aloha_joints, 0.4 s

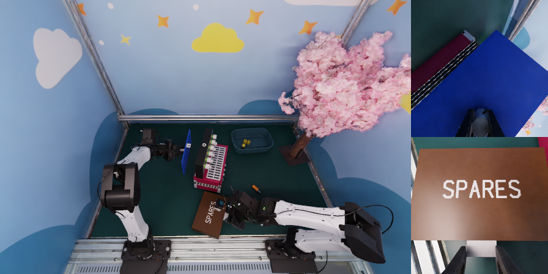R joints 64 70 33 -23 -4 -7, 117 -46 61, 17 47 -87, 94 -33 0, 35. L joints 2 104 69 -19 59 -78, 418 171 156, 33 -85 -42, 69 -8 72, 16. Camera -131 65 903, 65 -1 -76, -1 -100 1
[0.033, 1.822, 1.207, -0.325, 1.023, -1.367, 0.17, 1.108, 1.228, 0.580, -0.397, -0.063, -0.127, 0.37]

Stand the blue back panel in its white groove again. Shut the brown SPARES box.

[0.031, 1.766, 1.059, 0.136, 1.216, -1.771, 0.00, 1.104, 1.245, 0.543, -0.364, -0.065, -0.137, 0.31]
